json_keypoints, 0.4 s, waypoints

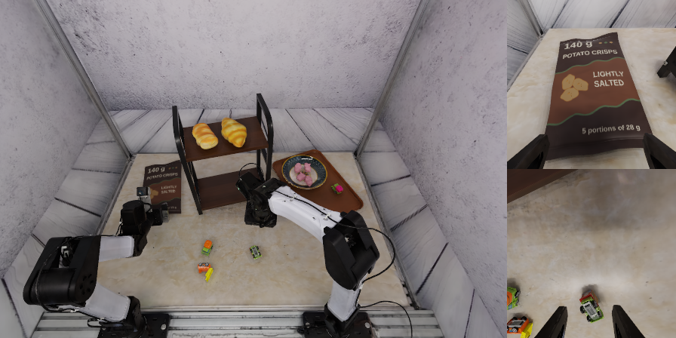R 299 -76 123, 22 7 -97, -12 -99 -9, 41. L 388 333 86, 87 11 -48, 11 -99 -3, 87. Camera -130 -59 886, 66 0 -75, -1 -100 -1
{"right": {"points": [272.7, -84.2, 239.7, 302.4, -46.0, 125.7, 295.3, -106.5, 120.1]}, "left": {"points": [284.3, 319.9, 144.1, 394.1, 279.9, 84.1, 382.7, 386.2, 87.8]}}

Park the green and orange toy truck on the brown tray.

{"right": {"points": [208.8, 73.7, 217.9, 250.3, 102.4, 104.8, 230.6, 44.3, 99.6]}, "left": {"points": [284.4, 319.9, 144.2, 394.3, 280.0, 84.2, 382.8, 386.3, 88.0]}}
